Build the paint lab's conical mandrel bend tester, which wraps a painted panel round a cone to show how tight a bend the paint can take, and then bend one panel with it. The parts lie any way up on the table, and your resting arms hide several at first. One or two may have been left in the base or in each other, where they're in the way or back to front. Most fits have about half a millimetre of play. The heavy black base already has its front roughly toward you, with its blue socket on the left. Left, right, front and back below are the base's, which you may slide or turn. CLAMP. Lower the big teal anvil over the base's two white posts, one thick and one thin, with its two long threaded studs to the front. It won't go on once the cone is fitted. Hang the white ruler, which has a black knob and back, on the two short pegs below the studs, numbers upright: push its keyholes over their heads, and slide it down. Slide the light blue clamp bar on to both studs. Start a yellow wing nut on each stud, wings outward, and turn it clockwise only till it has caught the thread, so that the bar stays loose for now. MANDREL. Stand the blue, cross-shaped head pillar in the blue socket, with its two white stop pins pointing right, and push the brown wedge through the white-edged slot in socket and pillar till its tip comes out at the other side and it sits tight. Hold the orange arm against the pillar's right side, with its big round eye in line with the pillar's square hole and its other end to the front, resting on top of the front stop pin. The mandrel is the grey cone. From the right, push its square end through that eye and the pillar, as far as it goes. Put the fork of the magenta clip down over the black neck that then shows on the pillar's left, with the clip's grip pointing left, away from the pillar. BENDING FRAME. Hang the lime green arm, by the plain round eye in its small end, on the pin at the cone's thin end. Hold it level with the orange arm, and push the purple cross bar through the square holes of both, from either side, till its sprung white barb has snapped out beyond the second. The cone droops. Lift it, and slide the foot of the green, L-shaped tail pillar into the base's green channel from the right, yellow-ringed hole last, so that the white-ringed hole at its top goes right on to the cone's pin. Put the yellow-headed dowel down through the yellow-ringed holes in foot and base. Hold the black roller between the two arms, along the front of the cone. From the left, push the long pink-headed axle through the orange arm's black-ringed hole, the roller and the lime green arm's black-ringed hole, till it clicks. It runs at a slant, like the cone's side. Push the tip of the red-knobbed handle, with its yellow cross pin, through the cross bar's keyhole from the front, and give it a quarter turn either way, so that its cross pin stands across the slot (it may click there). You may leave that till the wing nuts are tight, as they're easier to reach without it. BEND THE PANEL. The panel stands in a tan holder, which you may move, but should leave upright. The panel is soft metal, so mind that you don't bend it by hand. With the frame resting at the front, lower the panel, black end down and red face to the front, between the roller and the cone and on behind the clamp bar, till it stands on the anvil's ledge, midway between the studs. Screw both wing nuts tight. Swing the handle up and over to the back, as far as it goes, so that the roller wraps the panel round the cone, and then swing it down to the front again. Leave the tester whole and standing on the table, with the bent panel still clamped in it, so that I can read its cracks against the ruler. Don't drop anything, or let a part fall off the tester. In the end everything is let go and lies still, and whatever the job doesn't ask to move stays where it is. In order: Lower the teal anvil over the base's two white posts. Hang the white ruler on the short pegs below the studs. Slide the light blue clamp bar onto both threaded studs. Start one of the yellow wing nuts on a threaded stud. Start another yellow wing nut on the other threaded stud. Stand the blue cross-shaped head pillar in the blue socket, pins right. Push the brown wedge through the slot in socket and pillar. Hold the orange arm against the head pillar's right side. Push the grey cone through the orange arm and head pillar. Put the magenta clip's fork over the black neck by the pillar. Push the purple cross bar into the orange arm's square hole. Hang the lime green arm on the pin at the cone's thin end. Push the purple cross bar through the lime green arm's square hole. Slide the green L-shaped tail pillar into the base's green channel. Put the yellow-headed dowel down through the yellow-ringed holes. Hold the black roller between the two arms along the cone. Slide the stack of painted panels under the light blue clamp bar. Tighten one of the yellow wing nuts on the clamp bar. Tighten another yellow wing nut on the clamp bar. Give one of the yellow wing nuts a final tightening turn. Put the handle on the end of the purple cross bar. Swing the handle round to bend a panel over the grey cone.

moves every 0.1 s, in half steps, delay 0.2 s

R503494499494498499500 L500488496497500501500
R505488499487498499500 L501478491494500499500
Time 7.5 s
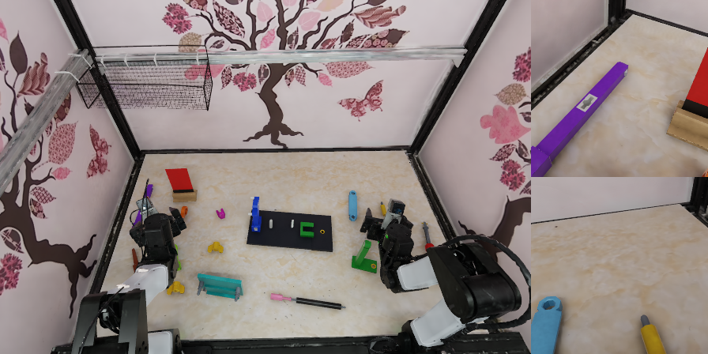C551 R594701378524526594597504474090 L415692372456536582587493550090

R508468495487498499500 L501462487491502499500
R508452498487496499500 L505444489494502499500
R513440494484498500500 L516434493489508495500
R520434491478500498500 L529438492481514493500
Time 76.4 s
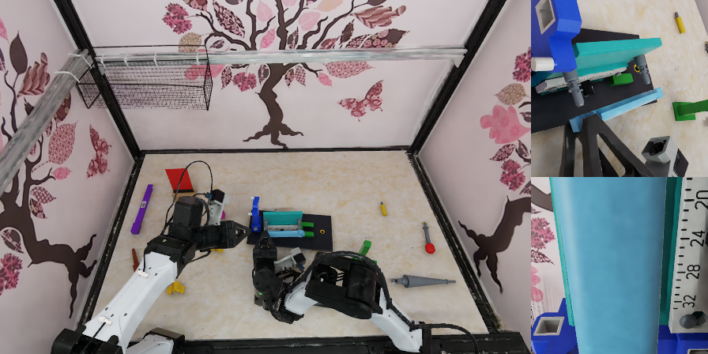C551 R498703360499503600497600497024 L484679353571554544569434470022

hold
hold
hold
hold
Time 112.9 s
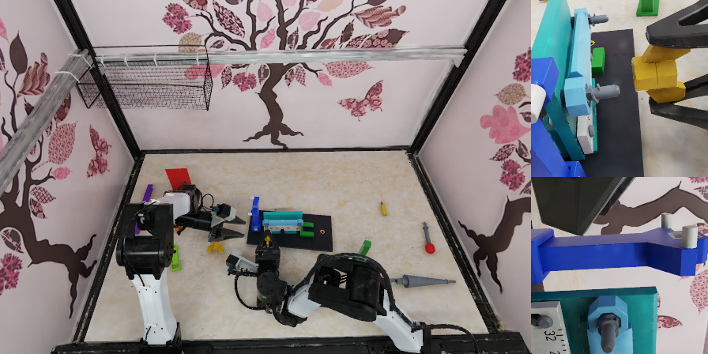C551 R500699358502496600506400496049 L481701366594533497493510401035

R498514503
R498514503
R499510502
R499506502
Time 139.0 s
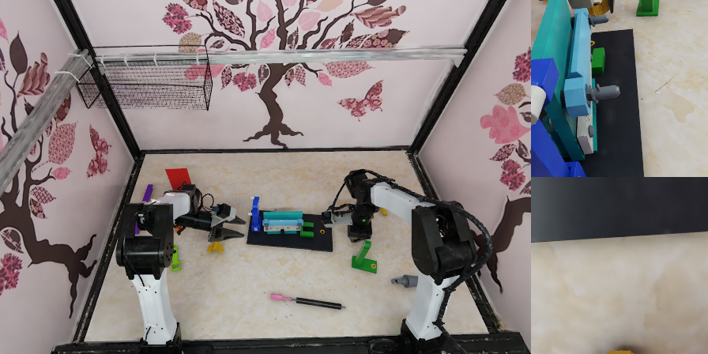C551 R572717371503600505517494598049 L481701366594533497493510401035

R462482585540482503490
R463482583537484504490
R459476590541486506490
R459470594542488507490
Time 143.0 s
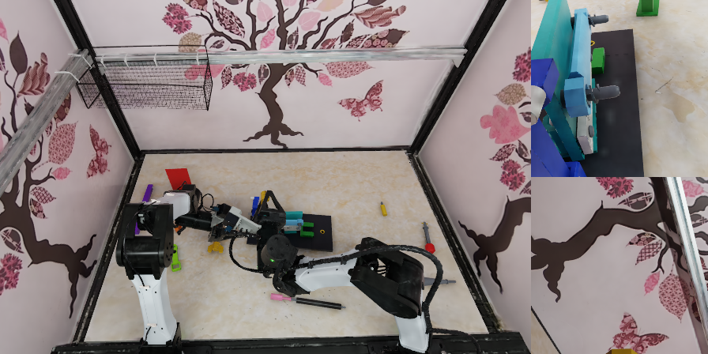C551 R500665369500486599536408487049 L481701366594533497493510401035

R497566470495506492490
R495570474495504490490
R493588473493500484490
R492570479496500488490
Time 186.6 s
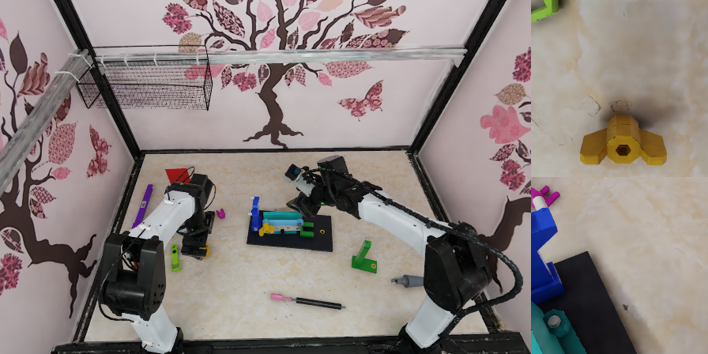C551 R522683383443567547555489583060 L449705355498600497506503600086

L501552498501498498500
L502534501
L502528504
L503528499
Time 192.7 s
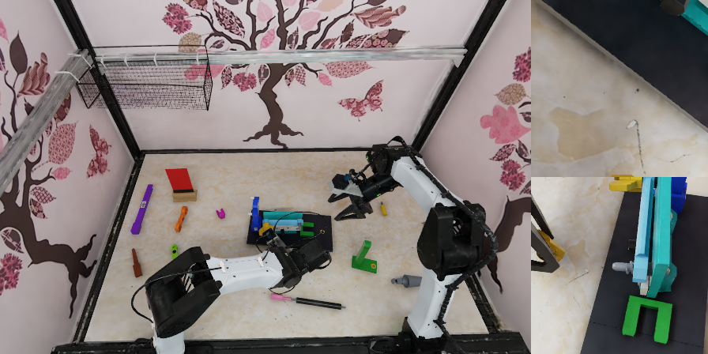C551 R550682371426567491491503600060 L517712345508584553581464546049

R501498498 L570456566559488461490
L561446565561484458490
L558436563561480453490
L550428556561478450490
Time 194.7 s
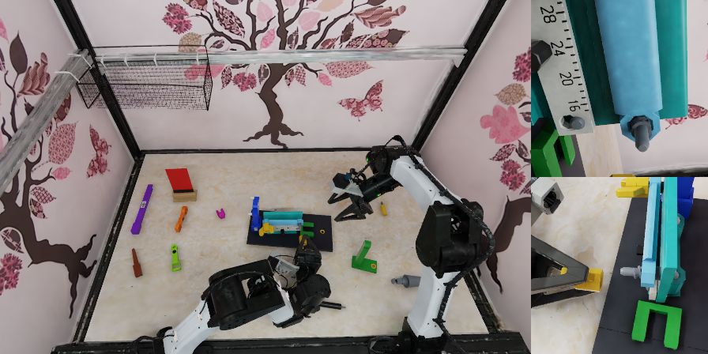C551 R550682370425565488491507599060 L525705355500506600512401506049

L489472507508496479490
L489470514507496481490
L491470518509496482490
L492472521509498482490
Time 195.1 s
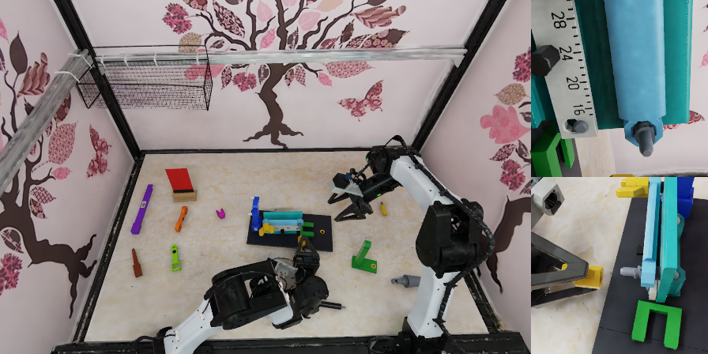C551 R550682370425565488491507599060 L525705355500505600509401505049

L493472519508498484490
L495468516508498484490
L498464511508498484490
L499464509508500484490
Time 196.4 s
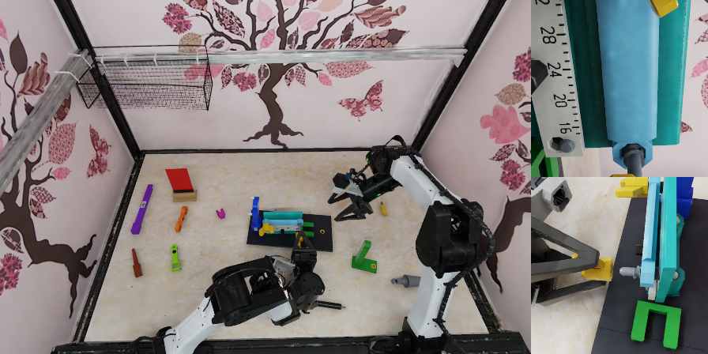C551 R550682370425565489491507599060 L523704358498503600503400503049

L503494499
hold
hold
hold
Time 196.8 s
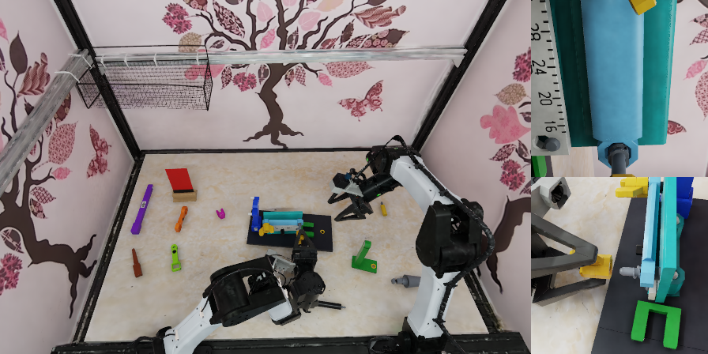C551 R550682370425565489491507599060 L523702358498502600501400502049

hold
hold
hold
L501504505
L503502511
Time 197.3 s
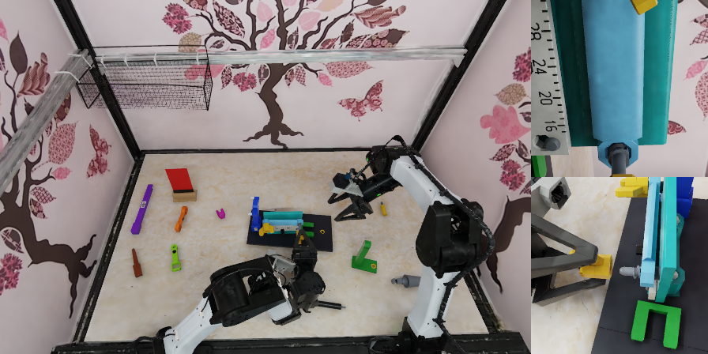C551 R550682370425565489491507599060 L523702358498502600501400502049

L503502514
L503504511
L500508507
L500510504
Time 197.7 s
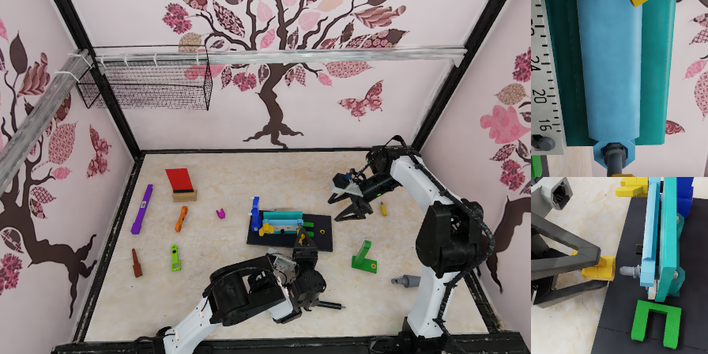C551 R550682370425565489491507599060 L524701359498502600500400502049

L499510502
L498510503
L498510503
L498510503
L499510502
L500508500
L500508500
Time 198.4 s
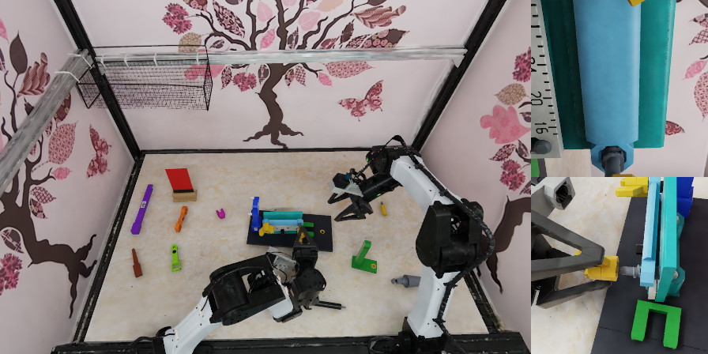C551 R550682370425565489491507599060 L524701360498502600500400502049

L500508500
L500508500
L500508500
L500508500
L500506500
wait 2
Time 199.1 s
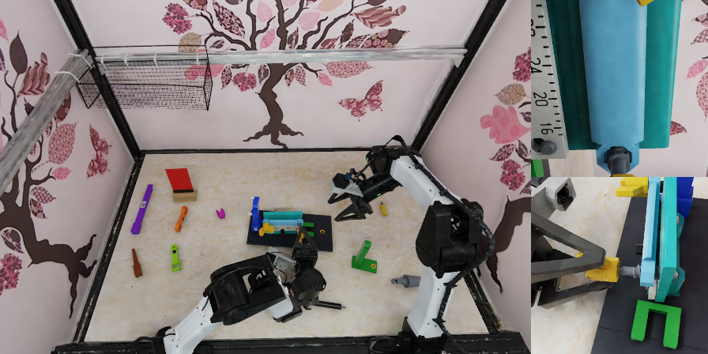C551 R550682370425565489491507599060 L524702360498502600501400502049

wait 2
L501500503
L502500508
L503500511
L500502512
L498502511
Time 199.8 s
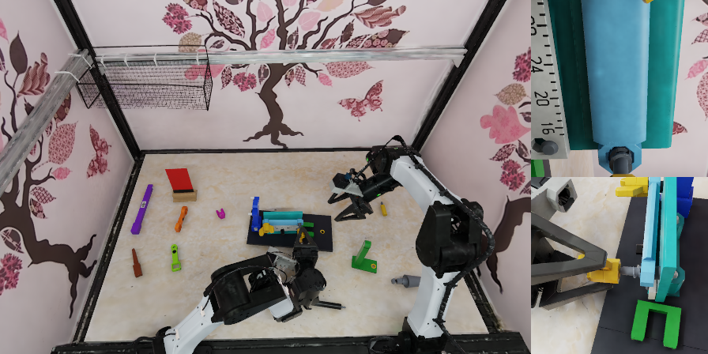C551 R550682370425565489491507599060 L524702360498502600501400502049

L497502512
L498502508
L500500504
hold
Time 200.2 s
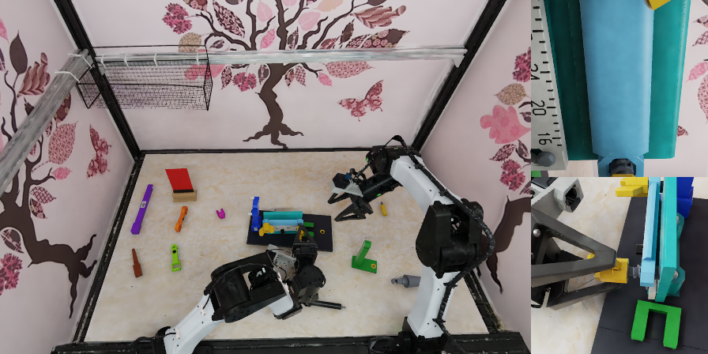C551 R550682370425565489491507599060 L524702362498502600501400502049

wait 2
L502500504
L503500507
L502500508
L501502510
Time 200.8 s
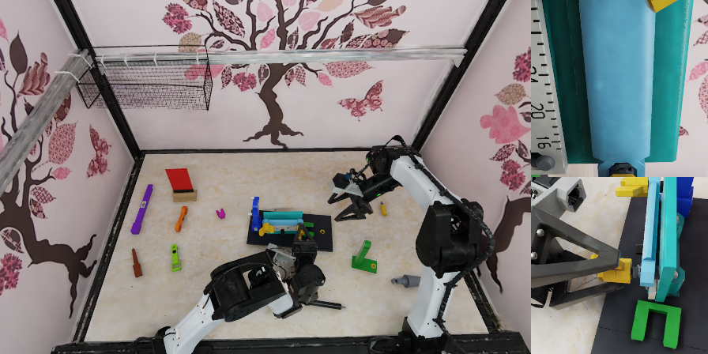C551 R550682370425565489491507599060 L524702363498502600501400502049

L499502509
L498500511
L499500506
hold
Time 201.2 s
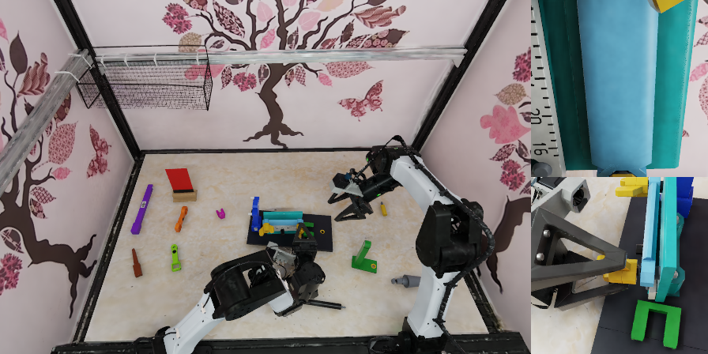C551 R550682370425565489491507599060 L524702364498502600501400502049

hold
hold
L501500503499500513490
L501498503498500527490
L501498503498498541490
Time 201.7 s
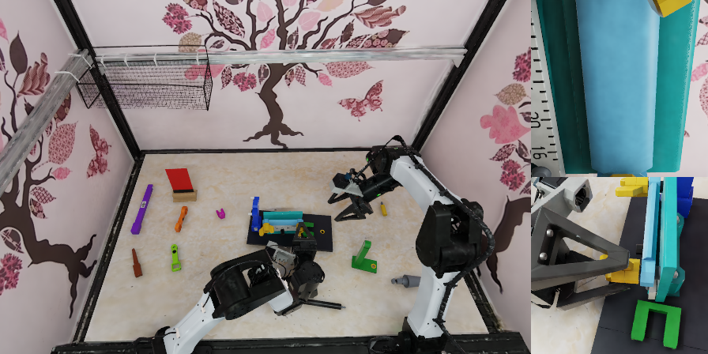C551 R550682370425565489491507599060 L524702365498502600501400502049

L498498503498498550490
L498498503498498581490
L498498503497498608490
L498498503496498629490
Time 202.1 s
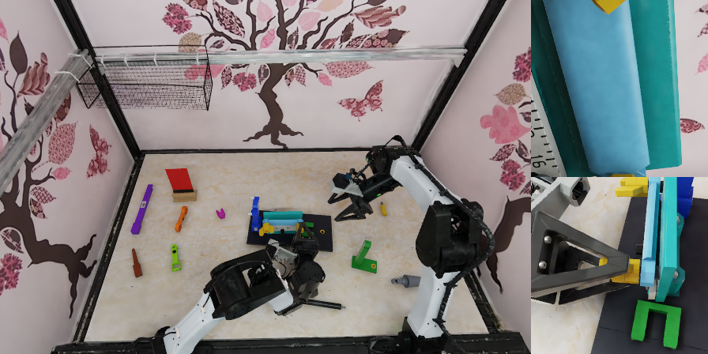C551 R550682370425565489491507599060 L524702365497502600518402503049

L496498502496498641490
L496498502498498646490
L496498502497498648490
L495498504498498649490
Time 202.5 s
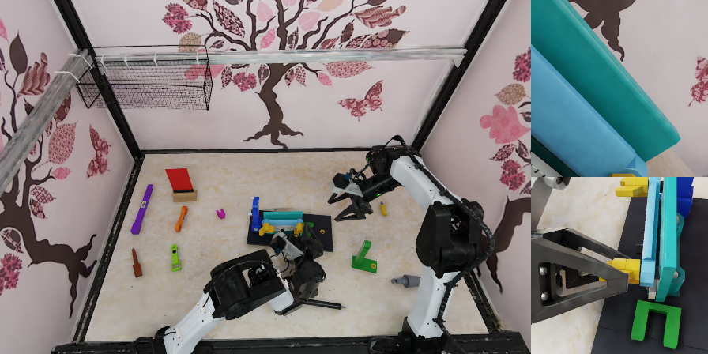C551 R550682370425565489491507599060 L524701365496501600569427504049

L495498504498498649490
L496496502498498649490
L496496502498498646490
L496496502499498644490
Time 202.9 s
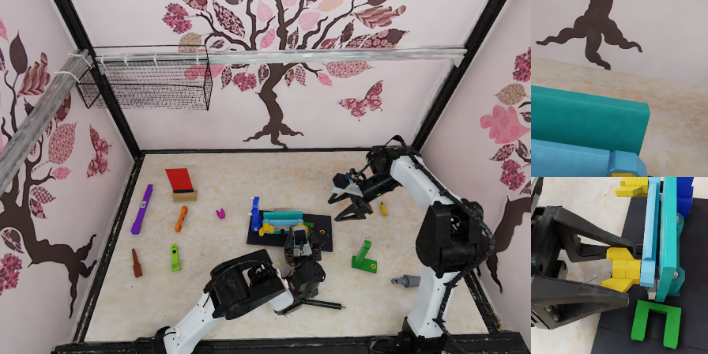C551 R550682370425565489491507599060 L525701365496500600599490504049

L496496502499498644490
L498496503500498645490
L498496503500498645490
L498494503500500643490
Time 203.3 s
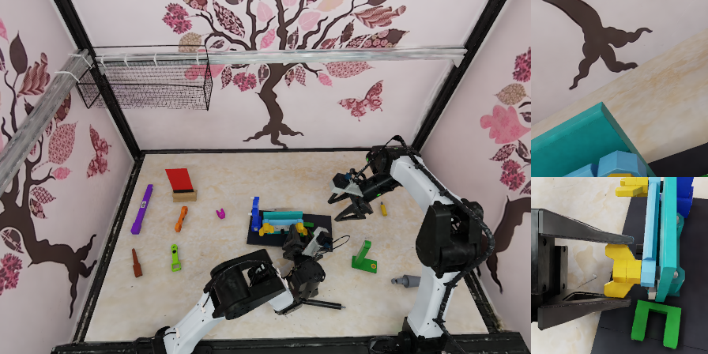C551 R550682370425565489491507599060 L527701365497499600581558503049

L498496503500500643490
L499496502499500602490
L499496502500500561490
L499496502501500529490
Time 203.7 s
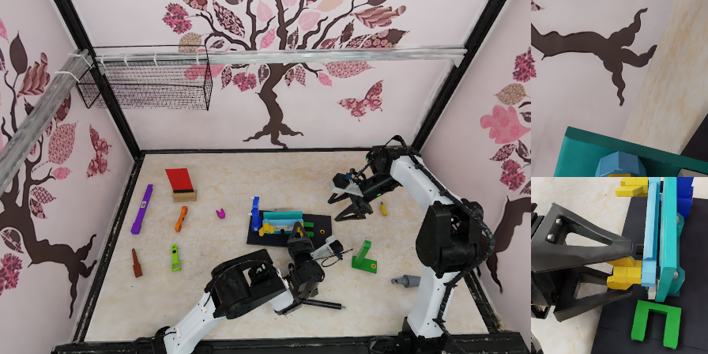C551 R550682370425565489491507599060 L527702365498498600525597502049

L499496502502500513490
L499496502
L499496502
L499496502
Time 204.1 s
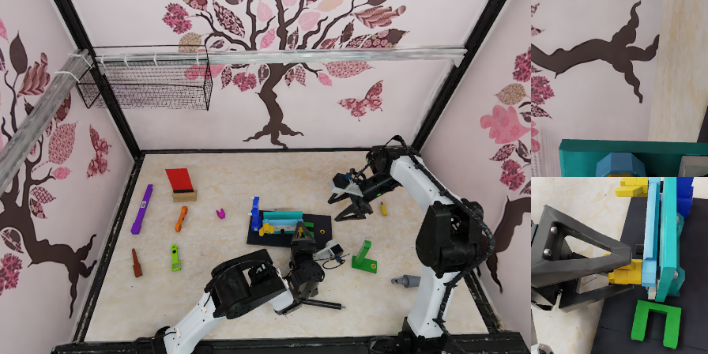C551 R550682370425565489491507599060 L527702365499498600504600502049

L499496502
hold
hold
hold
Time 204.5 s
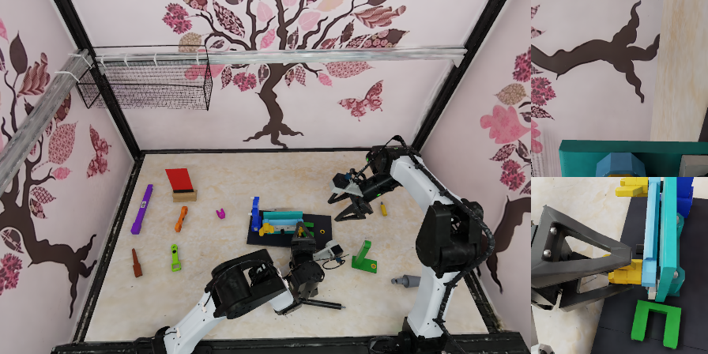C551 R550682370425565489491507599060 L527702365499498600503600502049

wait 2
L500498500
L500500500500500500490
L500500500500500500514
L500500500500500500512
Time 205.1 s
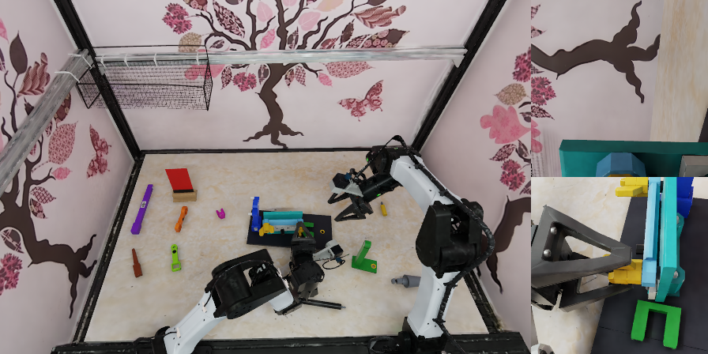C551 R550682370425565489491507599060 L527702365499498600504600502049

L500500500500500500510
hold
L504502493
L504502493
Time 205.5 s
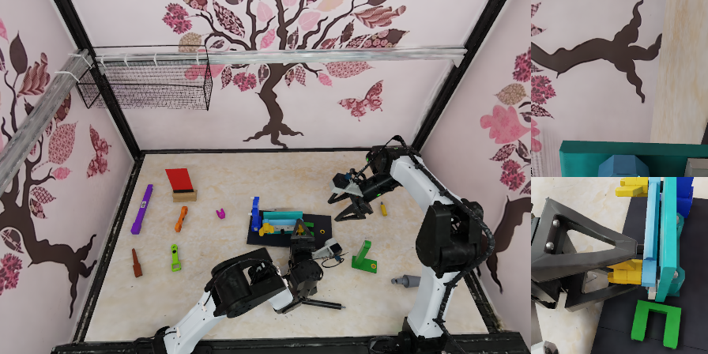C551 R550682370425565489491507599060 L527702366499498600505600503060

L504502493
L503502495
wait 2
L491496476500494500500
L486488454500492500500
L496486434499498495507
L504482425499506490507
L522458445497520486500
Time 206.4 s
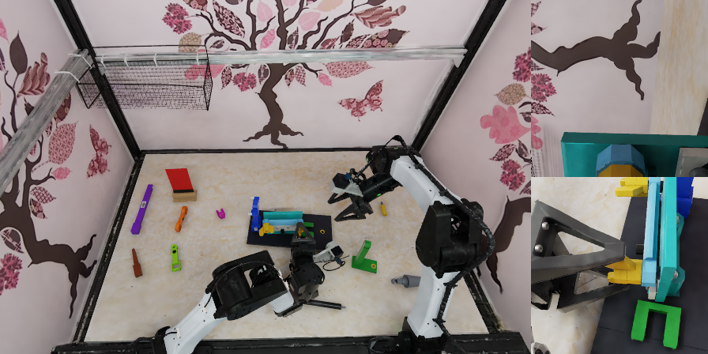C551 R550682370425565489491507599060 L527703362498498600504600502061

L536442468493530489500
L537430490486538489500
L538430500480544490500
L525444506472546492500
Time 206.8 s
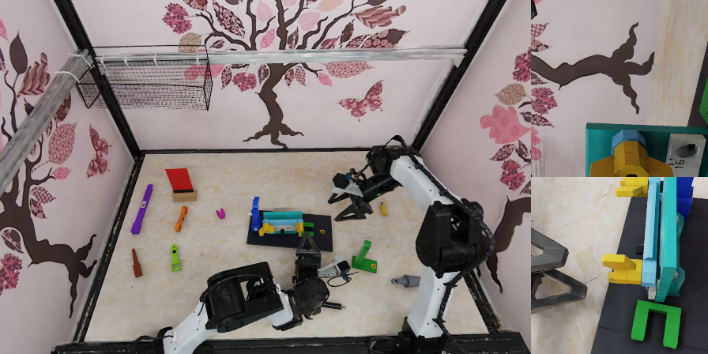C551 R550682370425565489491507599060 L532698353508500600509600499066

L513460513467546496500
L489478522459544498500
L474488527454542498500
L453500523449540499500
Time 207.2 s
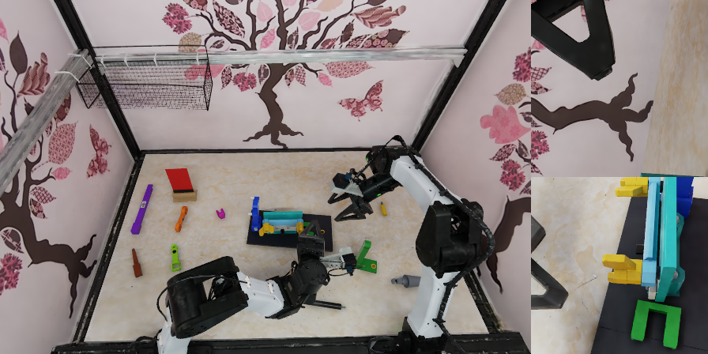C551 R550682370425565489491507599060 L536685355529508595516598487066

L442508518444538499500
L439518505445538502500
L438522495444540503500
L453528485450536505500
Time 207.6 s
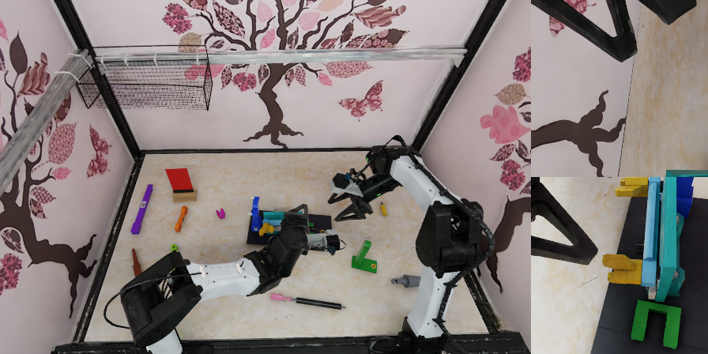C551 R550682370425565489491507599060 L527679362543526586516592464066

L467526482457530502500
L480518483463526499500
L481504489467522496500
L469482500466524491500
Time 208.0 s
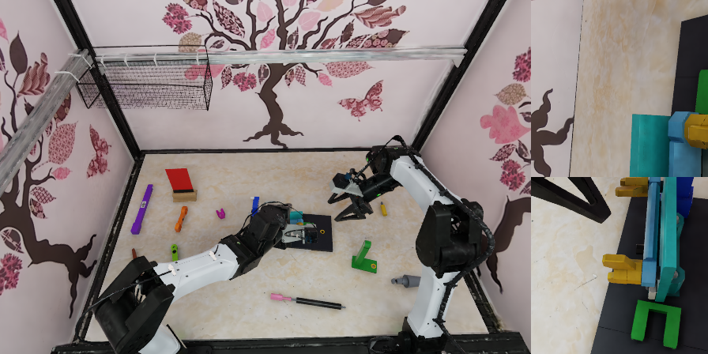C551 R550682370425565489491507599060 L518685364552547571507581441066

L460468504463526484500
L451458500460528480500
L448456489459530479500
L447458479458532481500
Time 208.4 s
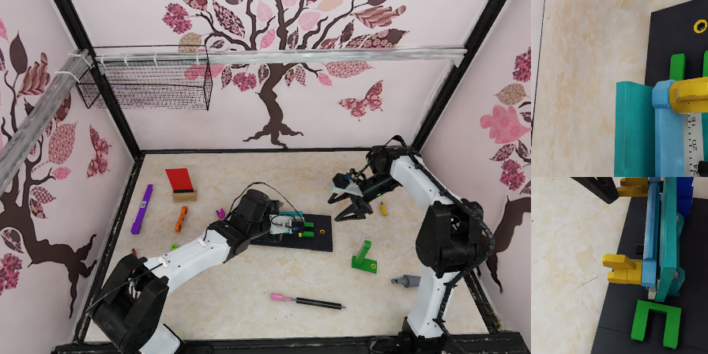C551 R550682370425565489491507599060 L511685368558558558506568427066

L447460475459532482500
L451474473461532483500
L458492470460532485500
L460500469458534484500
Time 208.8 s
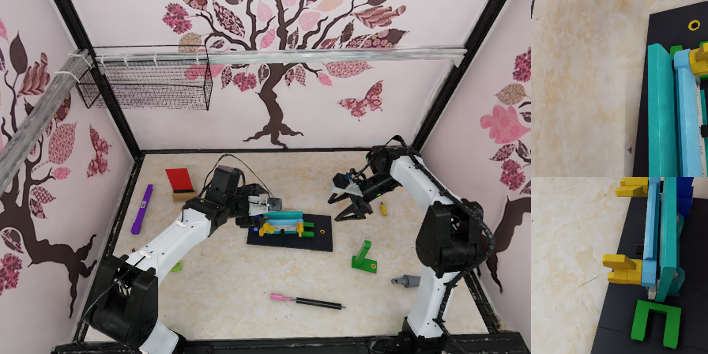C551 R550682370425565489491507599060 L500677372567561543506553415066

L459494471458536481500
L458492477459534475500
L459496479461532472500
L459514482459528471500
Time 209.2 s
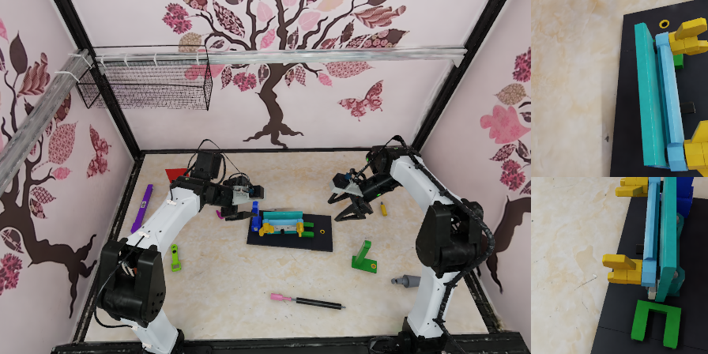C551 R550682370425565489491507599060 L491677374574563525500536407066

L460526489459524471500
L463536491461518472500
L470536491462510474500
L480526488467506477500
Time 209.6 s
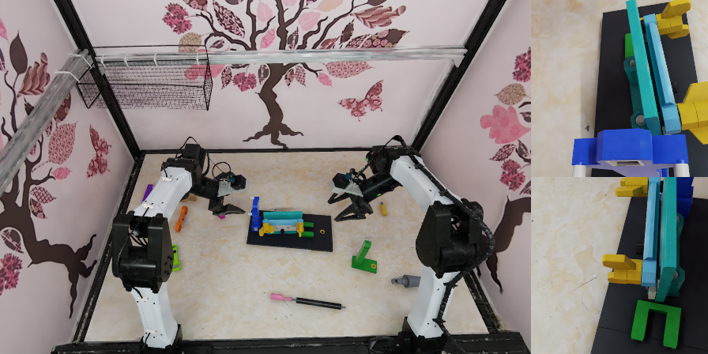C551 R550682370425565489491507599060 L482682379580559507494520402066

L491516485473504479500
L497510486478502482500
L499506486480500483500
L500502488482500484500
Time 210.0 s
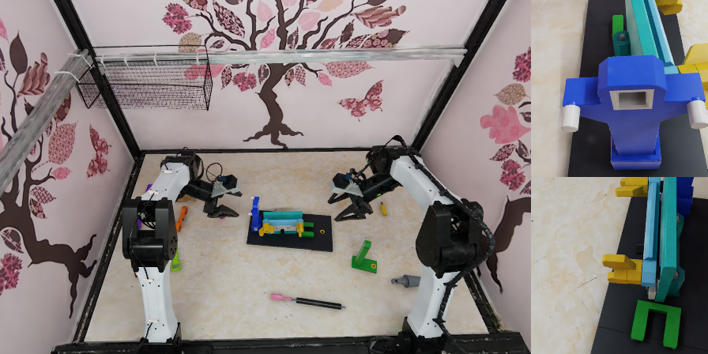C551 R550682370425565489491507599060 L478691382583556498493507400066

L506496487486500484500
L511492486489500487500
L516488482491500488500
L520492482491500488500
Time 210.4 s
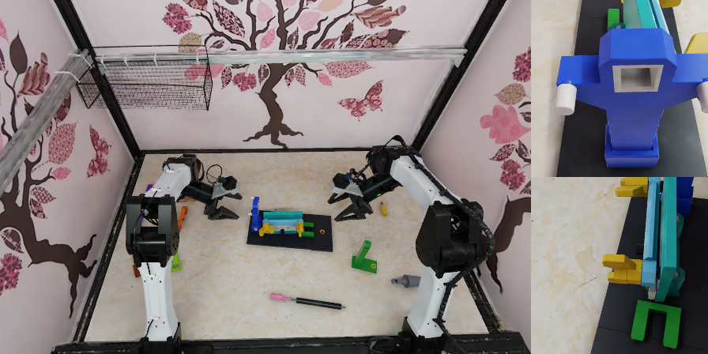C551 R550682370425565489491507599060 L478695382584554495492502400066

L523494481489500487500
L521492478489500487500
L519490476489500487500
L515488476488500488500
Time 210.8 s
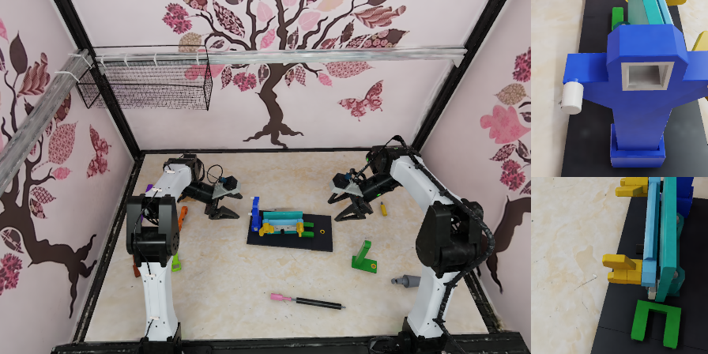C551 R550682370425565489491507599060 L478695383584554496493503400066

L511484478489500487500
L511482478489500487500
L511484478489500487500
L509486477490500489500
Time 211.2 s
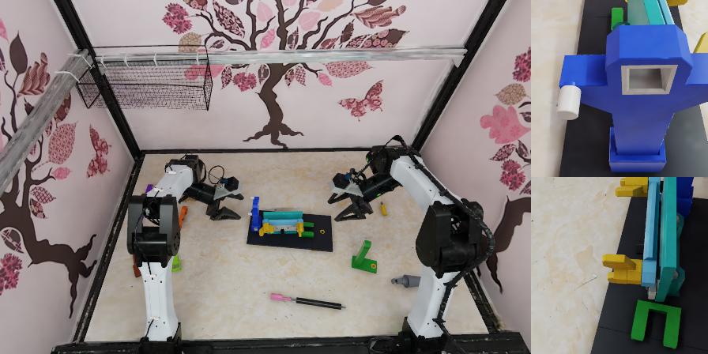C551 R550682370425565489491507599060 L479696383584554496493503400066

L506488483493500493500
L505488489
L503486495
L502490497
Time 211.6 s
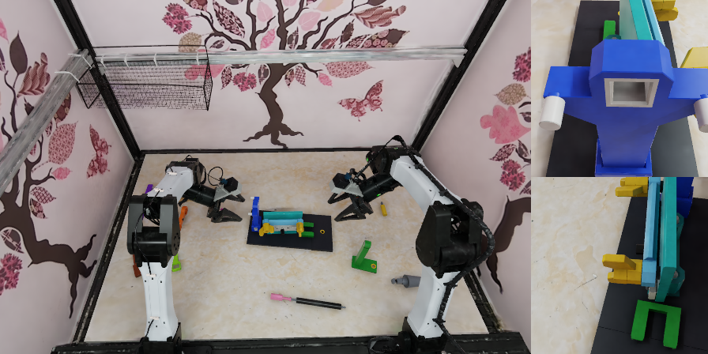C551 R550682370425565489491507599060 L480695380587550494494498400066

L501492498
L500494500
L499496502
hold
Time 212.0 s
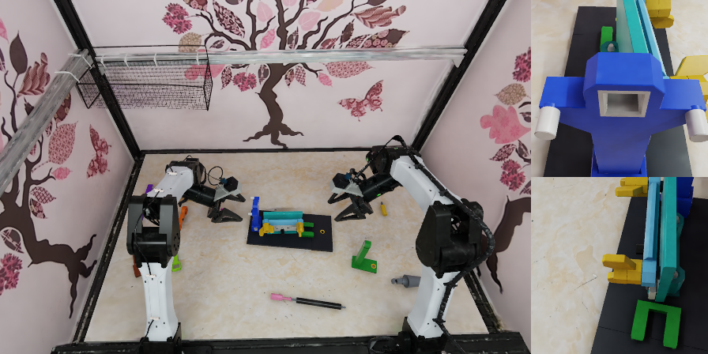C551 R550682370425565489491507599060 L481694380587549493494498400066

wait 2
L515512507499498502500
L531520514499496502500
L541528509
L541526506
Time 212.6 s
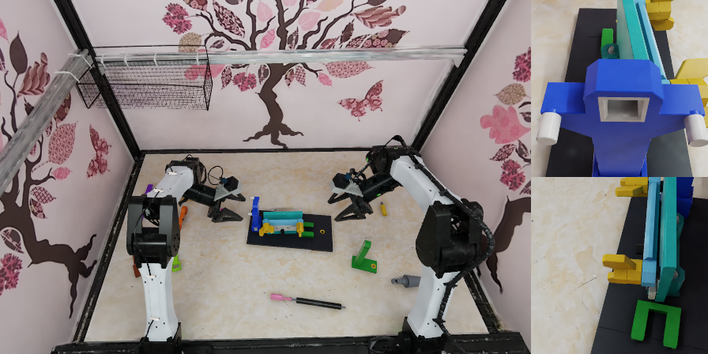C551 R550682370425565489491507599060 L482694380587549493494498400066

L534522506504498500500
L518510513507498500500
L515506514507498500500
L513508510507498500500
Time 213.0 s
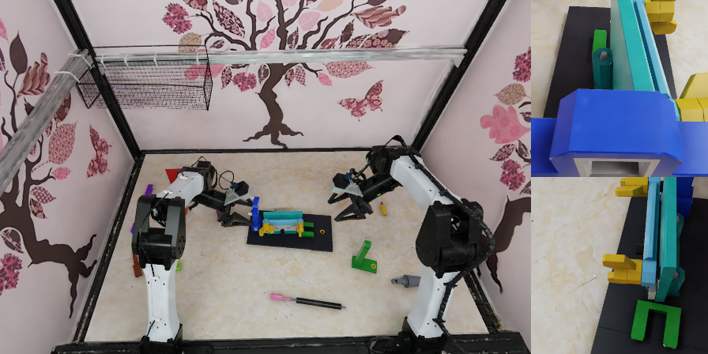C551 R550682370425565489491507599060 L488699378587549492493495400066

L515510507
L516510505
L515508507
L515506507504500500500
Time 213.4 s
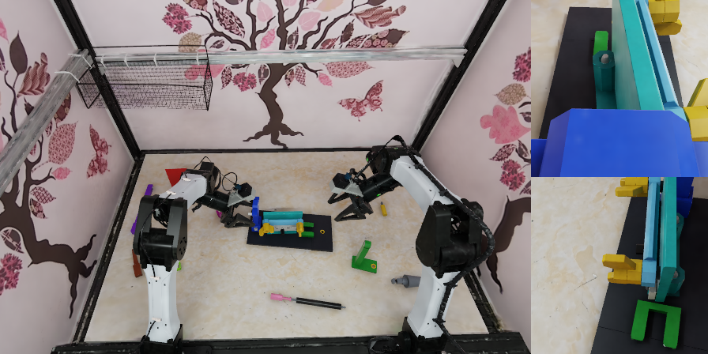C551 R550682370425565489491507599060 L490700378587549492493496400066

L512504507
L508502510
L503502511
L501502510
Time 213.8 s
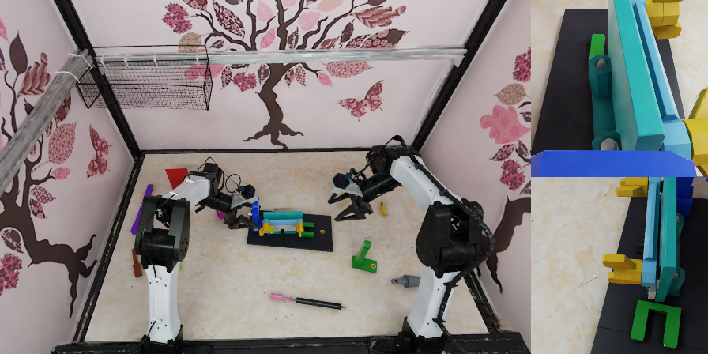C551 R550682370425565489491507599060 L493701378587549492492497400066

L501502510
L499502509
L499502509
L499502506
